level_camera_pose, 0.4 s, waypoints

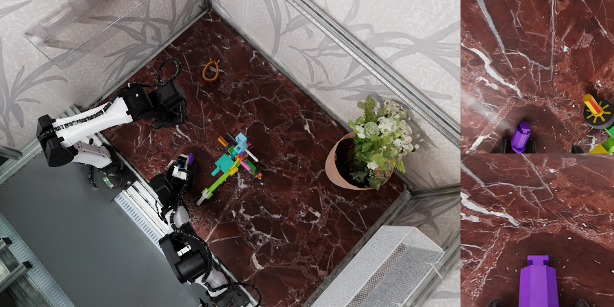R -163 1147 210, 26 49 83, 95 0 -30, 50. L -180 1003 339, 27 95 12, 95 -28 9, 45. Camera 1166, 0 98 21, 100 0 0
R459787302526549583595500470050 L455751335527595512595472509045

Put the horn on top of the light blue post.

R460788304525550583596500472050 L455751335527596512596472509046
